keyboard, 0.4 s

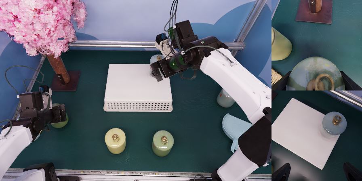R 114 507 485, -26 82 50, 87 -2 49, 93. L -347 664 386, -10 74 66, 99 0 14, 79. Camera 751, 0 80 60, 100 0 0

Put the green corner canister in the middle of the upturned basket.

R> a1 f23 s101 k3 q8 l2 L> d84 r60 w31 i2 e9 x41
